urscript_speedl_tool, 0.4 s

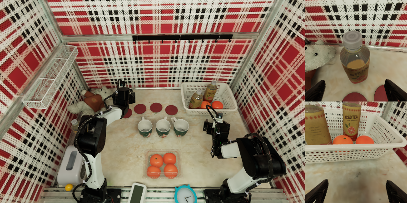R 370 804 501, 25 34 91, 97 -12 -22, 94. L -203 746 680, -17 45 88, 99 7 15, 94. Camera 898, -1 77 64, 100 2 0

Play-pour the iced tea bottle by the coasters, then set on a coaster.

speedl(in_tool([0.000, 0.000, 0.000, 0.00, 0.00, 0.00]), a=5) # right
rq_move(0) # right
speedl(in_tool([-0.025, -0.001, 0.002, 0.03, 0.00, -0.09]), a=5) # left
rq_move(0) # left
